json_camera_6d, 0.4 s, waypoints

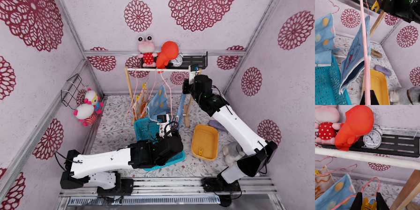R 166 -138 725, -16 -58 79, 99 -14 10, 19. L 80 107 611, 41 -46 79, 85 -11 -51, 3. Camera 896, 0 -64 -76
{"right": {"position": [0.166, -0.138, 0.725], "rotation": [-0.056, -0.799, -0.599, 0.985, -0.141, 0.097], "gripper": 0.019}, "left": {"position": [0.080, 0.107, 0.611], "rotation": [-0.324, -0.881, -0.344, 0.853, -0.115, -0.509], "gripper": 0.003}}

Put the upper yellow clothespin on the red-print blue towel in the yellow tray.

{"right": {"position": [0.209, -0.102, 0.710], "rotation": [-0.054, -0.796, -0.603, 0.984, -0.145, 0.103], "gripper": 0.014}, "left": {"position": [0.080, 0.107, 0.611], "rotation": [-0.317, -0.883, -0.347, 0.855, -0.107, -0.507], "gripper": 0.000}}
